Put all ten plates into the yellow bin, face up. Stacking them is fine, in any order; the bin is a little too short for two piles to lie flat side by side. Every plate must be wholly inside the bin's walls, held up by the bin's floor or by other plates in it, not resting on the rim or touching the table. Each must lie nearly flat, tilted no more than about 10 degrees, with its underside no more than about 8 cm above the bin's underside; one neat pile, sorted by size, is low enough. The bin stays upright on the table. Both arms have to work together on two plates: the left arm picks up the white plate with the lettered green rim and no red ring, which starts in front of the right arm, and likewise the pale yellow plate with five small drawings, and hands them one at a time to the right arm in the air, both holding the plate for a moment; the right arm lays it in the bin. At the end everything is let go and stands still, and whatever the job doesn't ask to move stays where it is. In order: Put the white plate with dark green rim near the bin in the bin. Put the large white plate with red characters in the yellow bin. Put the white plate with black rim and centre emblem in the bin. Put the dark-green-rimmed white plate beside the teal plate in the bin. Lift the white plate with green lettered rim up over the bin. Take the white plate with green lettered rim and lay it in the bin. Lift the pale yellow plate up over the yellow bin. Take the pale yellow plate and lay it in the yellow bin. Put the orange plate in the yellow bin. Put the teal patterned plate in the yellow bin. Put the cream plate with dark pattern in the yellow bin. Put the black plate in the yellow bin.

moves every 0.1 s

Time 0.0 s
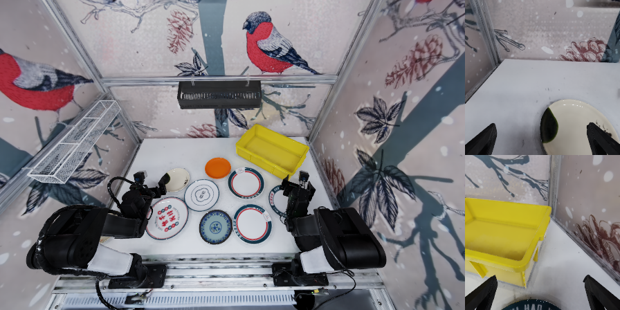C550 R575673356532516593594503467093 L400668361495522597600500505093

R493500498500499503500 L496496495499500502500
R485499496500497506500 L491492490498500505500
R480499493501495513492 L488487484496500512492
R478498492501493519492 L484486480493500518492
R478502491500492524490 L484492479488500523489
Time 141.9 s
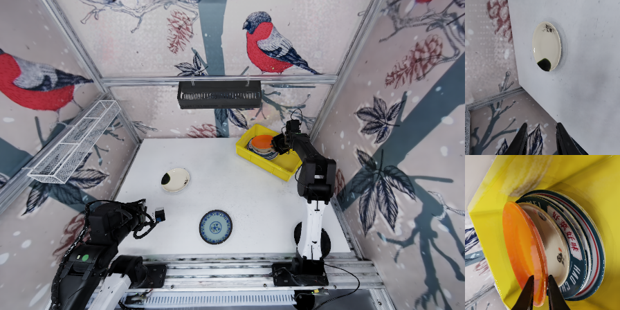C550 R549677413470572562538569438016 L409657324496560580499580440030

R504516484492500498500
R506510484494500499500
R507505482494500499500
R505494480495500499500
R505482480497500499500
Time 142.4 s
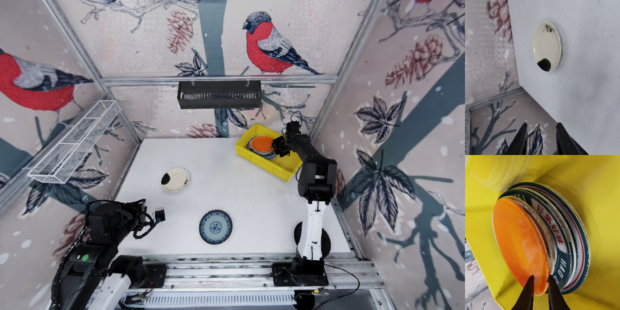C550 R549679410470576558539565435016 L409657324496560580499580440030

R499464474
R493455466497500499500
R485457455496499499500
R482464447495499500500
R477484444493498500500
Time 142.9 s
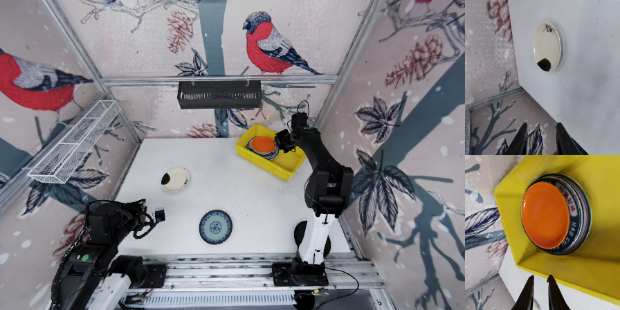C550 R546656398469572562540569440016 L409657324496560580499580440030

R477501446493497500500
R480512451493497500500
R481517454494498500500
R481514458496498500500
R480511459498498500500
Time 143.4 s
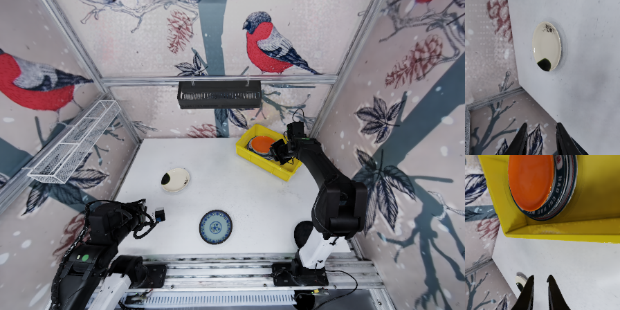C550 R538656380465574557543567439016 L409657324496560580499580440030

R481510460499498500506
R482512461499498500506
R482515461499498500500
R482518461499498500500
R482519461499498500500
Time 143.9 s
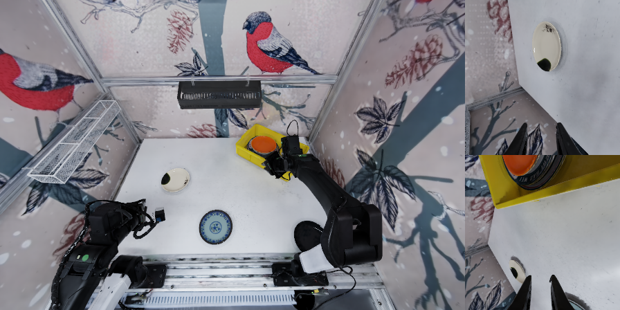C550 R529658362460572556546569444022 L409657324496560580499580440030

R483519462499498500500
R483519463499498500500
R483521463499499500500
R484522462498499500500
R484523462498499500505
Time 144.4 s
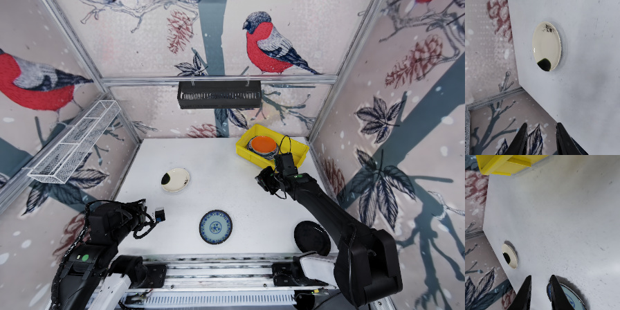C550 R521662346455571554548571448023 L409657324496560580499580440030

R485523463498499500505
R485524464498499500500
R486525464498500499500
R486525464498500499500
R486525464498500499500
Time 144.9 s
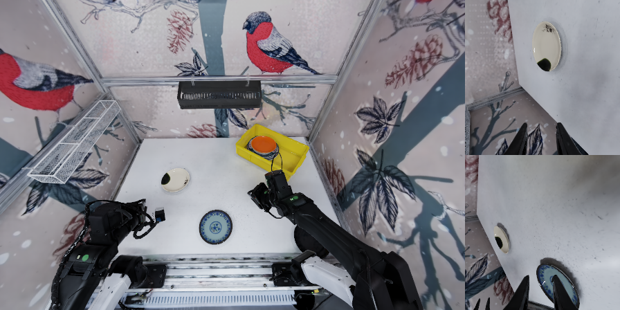C550 R513668330450569552551572453026 L409657324496560580499580440030

R487525464498501499500
R487526465498501499500
R488526465498502499500
R489526466499502499500
R489525467499503499500
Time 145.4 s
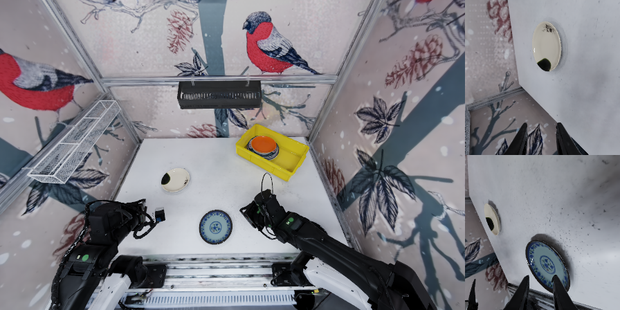C550 R504674313444568548553574457026 L409657324496560580499580440030

R490525467499503499500
R490525469499504498505
R492524472499505498505
R495522478499507498500
R498520484500508498500
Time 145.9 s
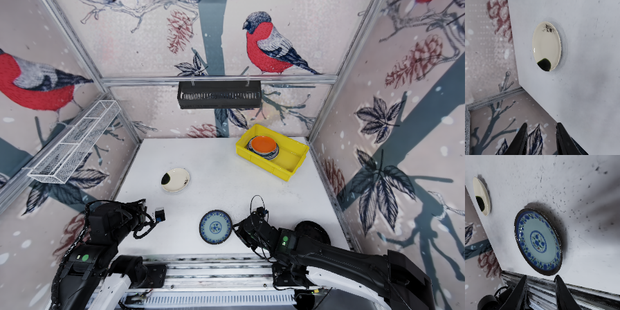C550 R497679299441567545554574460031 L409657324496560580499580440030

R503517493500508497500
R505517495500508496500
R506518495499507495500
R505519492499505495500
R507520493499505494500
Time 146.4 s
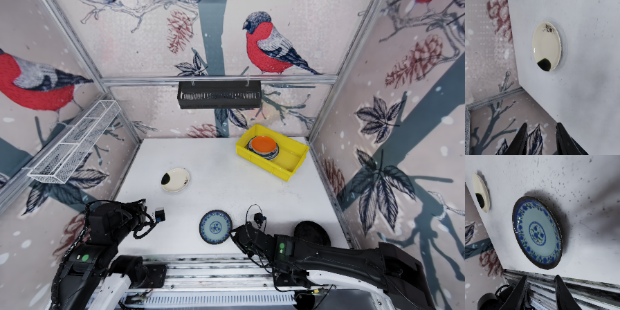C550 R494681294440566546551575459031 L409657324496560580499580440030

R508519495500505495500
R509518498500505494500
R509518498500505494500
R508518498500505494500
R507518496500504494500
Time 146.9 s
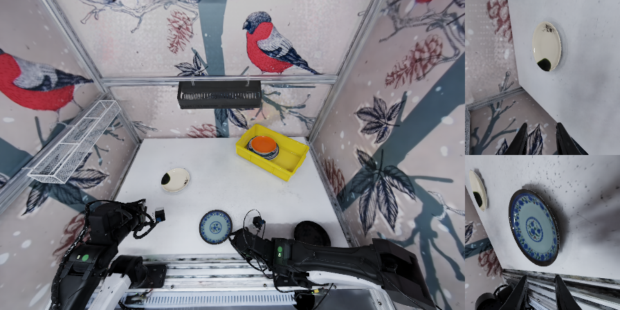C550 R493682291441566546551575458031 L409657324496560580499580440030

R509517498500504494500
R510515501501504494500
R511515503501504494500
R511515502501504494500
R512515502500503494500
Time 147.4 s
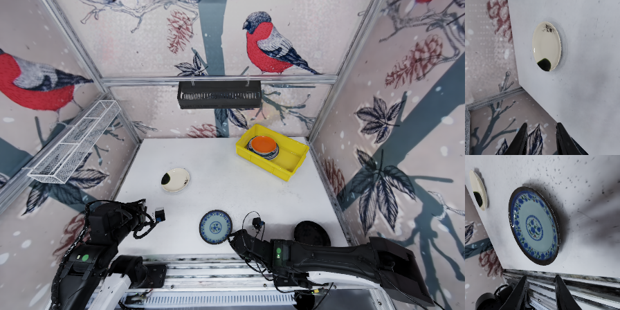C550 R492683291441566547550575458031 L409657324496560580499580440030

R512516502500503494500
R511514502500502494500
R507509501500502496500
R504504501
R503502501
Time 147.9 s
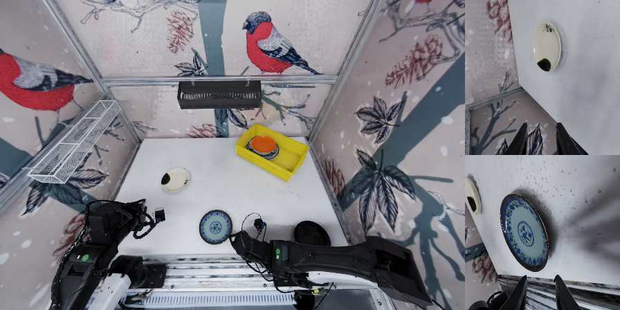C550 R495686291445568548552573457031 L409657324496560580499580440030

R502502500
R502501499
R501501499
hold
hold
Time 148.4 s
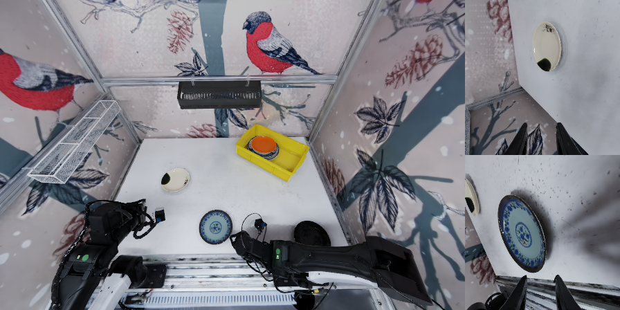C550 R495686291446569548553573456031 L409657324496560580499580440030

hold
R495507505
R490515509
R486520511
R481516511501498503500
R477507509501497506500
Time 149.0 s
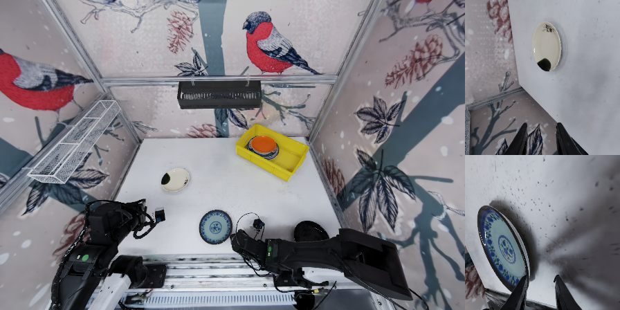C550 R495696295452572549556569454031 L409657324496560580499580440030

R474500510502496508500
R476497508502496507500
R479497506501496506500
R484498503500496503500
R488499501500496502500
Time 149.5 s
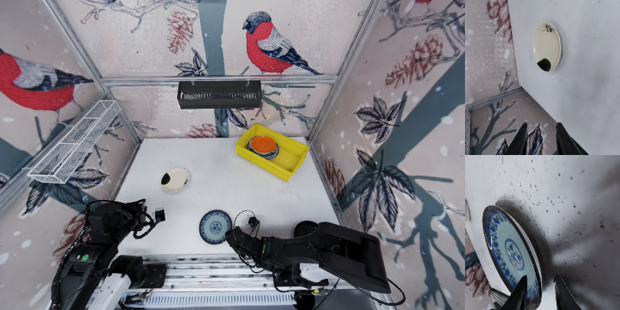C550 R490697298448569550553572456031 L409657324496560580499580440030

R492501499500497501482
R494503498499497501482
R494502498499497501477
R493499498500497502487
R495500498500497501500
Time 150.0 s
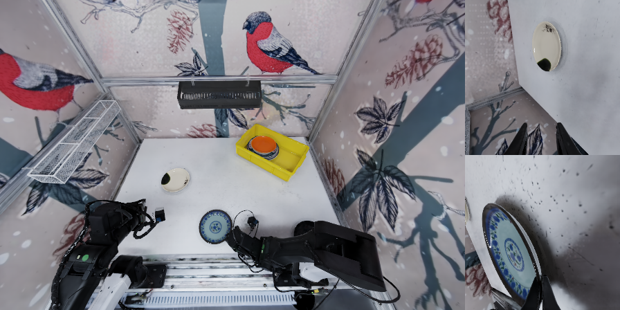C550 R489697298447568550553573456004 L409657324496560580499580440030

R496501497499497501500
R496502497499497500500
R496494497500497501497
R497487497500497502497
R497473497500498502497
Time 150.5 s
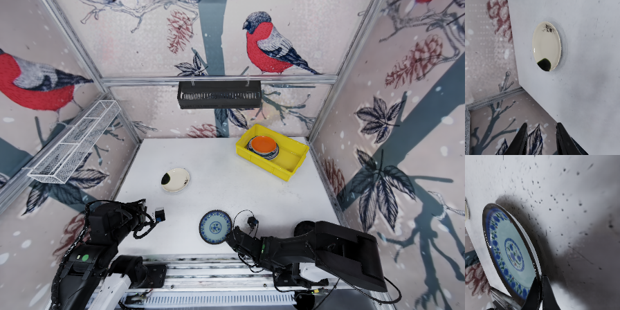C550 R490697297447569549554572457004 L409657324496560580499580440030

R496459499501499503497
R494454501502499504497
R493456502502500504497
R497473501
R499486500
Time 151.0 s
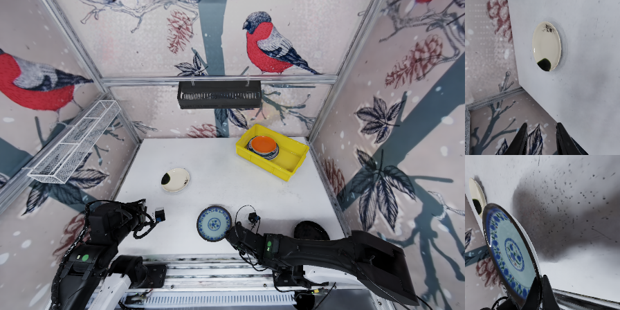C550 R489685297445567550551574457004 L409657324496560580499580440030

R497490501
R494488502502500503497
R492485503502500505497
R490484503502500505497
R491484503502500505497
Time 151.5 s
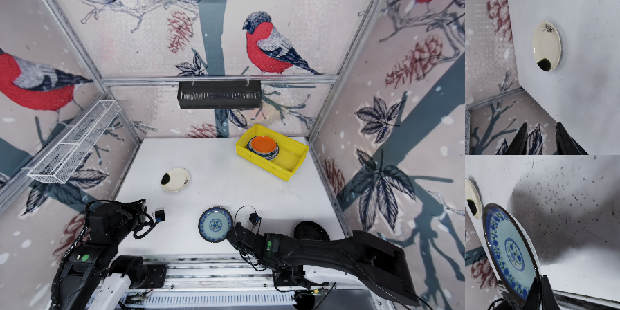C550 R490685297446569549553573457004 L409657324496560580499580440030

R492487503502500505497
R496493502501500503497
R498498501
hold
hold
